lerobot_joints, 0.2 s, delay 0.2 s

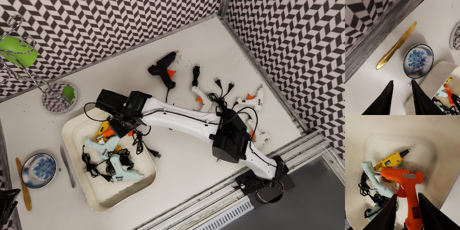R joints 44 136 124 -57 -9 30, 380 94 76, 14 36 -92, 28 -91 -31, 43. L joints 38 97 75 -54 18 -10, 310 481 106, 35 -11 -93, 67 -67 33, 35. Camera 146 5 750, 28 -14 -95, -45 -90 0
{"right_j1.pos": 43.6, "right_j2.pos": 136.1, "right_j3.pos": 124.3, "right_j4.pos": -56.8, "right_j5.pos": -9.5, "right_j6.pos": 30.2, "right_grip.pos": 46, "left_j1.pos": 37.9, "left_j2.pos": 97.5, "left_j3.pos": 74.6, "left_j4.pos": -54.4, "left_j5.pos": 18.2, "left_j6.pos": -10.5, "left_grip.pos": 38}

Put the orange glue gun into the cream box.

{"right_j1.pos": 42.5, "right_j2.pos": 128.0, "right_j3.pos": 126.1, "right_j4.pos": -67.5, "right_j5.pos": -10.6, "right_j6.pos": 29.1, "right_grip.pos": 48, "left_j1.pos": 37.9, "left_j2.pos": 97.5, "left_j3.pos": 74.6, "left_j4.pos": -54.4, "left_j5.pos": 18.2, "left_j6.pos": -10.5, "left_grip.pos": 38}
